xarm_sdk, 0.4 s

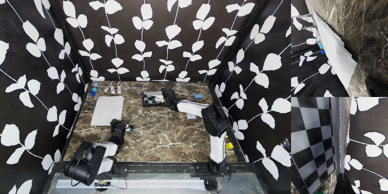R 499 -62 108, 84 1 -55, 55 4 84, 1. L 276 312 45, 81 35 -47, -51 3 -86, 78. Camera -134 115 885, 62 -2 -79, -2 -100 2
right.set_servo_cartesian([498.6, -61.8, 107.7, 123.3, 1.4, 91.9])
right.set_gripper_position(10)
left.set_servo_cartesian([275.9, 311.5, 45.4, -119.0, 11.6, -73.2])
left.set_gripper_position(711)

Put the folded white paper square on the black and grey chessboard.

right.set_servo_cartesian([499.3, -66.0, 109.6, 122.8, 2.4, 90.9])
right.set_gripper_position(0)
left.set_servo_cartesian([275.8, 311.5, 45.4, -119.0, 11.5, -73.2])
left.set_gripper_position(714)
